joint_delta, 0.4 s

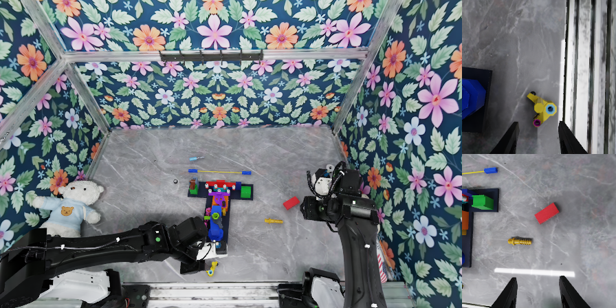R joints -13 54 53 -64 -18 -6, 217 -305 178, 45 19 -87, -1 -98 -21, 44. L joints -66 76 42 -30 12 18, 90 21 74, -2 -47 -88, -100 -4 4, 42. Camera -119 -67 883, 62 1 -78, 0 -100 -1

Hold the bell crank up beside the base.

R500500500499499500501 L496526491533502494491
